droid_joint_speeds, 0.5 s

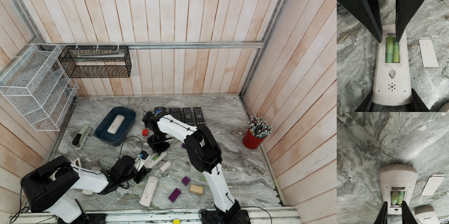R joints 40 126 102 -67 -12 87, 299 -11 45, -15 14 -98, -73 -68 1, 21. L joints -47 92 21 33 -1 -1, 240 45 13, 53 -57 -63, -73 -68 0, 48. Camera -138 -68 891, 64 -1 -77, -2 -100 -1

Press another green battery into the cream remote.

[-0.01, -0.01, -0.01, 0.01, -0.02, -0.01, 0.77, 0.00, 0.00, 0.00, 0.00, 0.00, 0.00, 0.55]
